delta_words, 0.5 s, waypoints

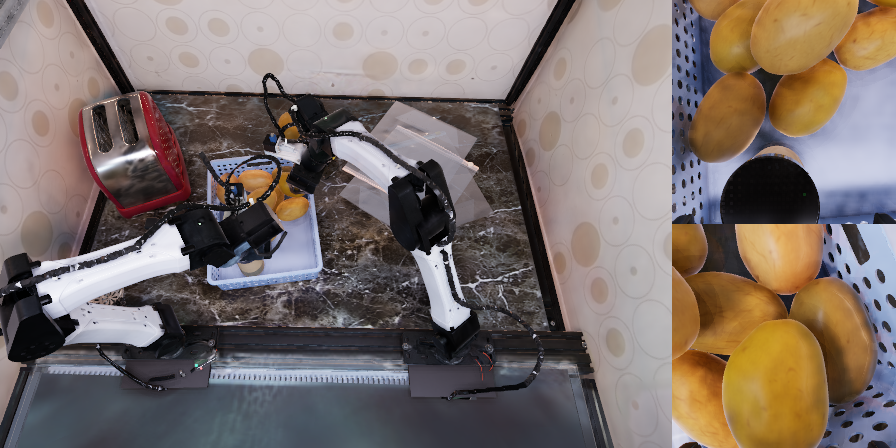R -74 835 567, -37 92 13, 30 -1 95, 73. L -180 782 370, -3 86 51, 100 1 5, 81. Camera 940, 1 89 46, 100 -2 0

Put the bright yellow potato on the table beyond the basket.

R left 24 down 43 away 4 tipnear 1 ccw 2 tipleft 2 close 40 L left 5 up 12 away 16 tipnear 6 cw 12 tipleft 5 open 1
